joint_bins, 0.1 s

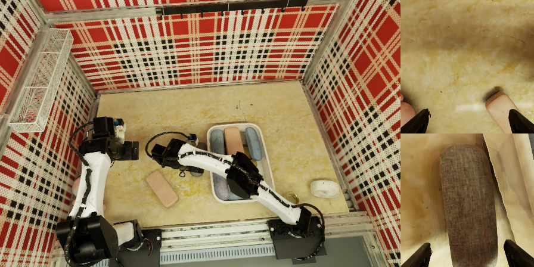R joints 61 147 133 -84 26 80, 285 65 49, 32 -31 -89, -33 -92 21, 80. L joints 6 74 64 -56 3 7, 299 324 176, 40 -3 -92, -5 -100 1, 89. Camera -115 46 977, 51 -2 -86, -7 -100 -2

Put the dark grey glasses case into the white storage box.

128 127 122 133 128 128 219 128 128 128 128 128 128 245
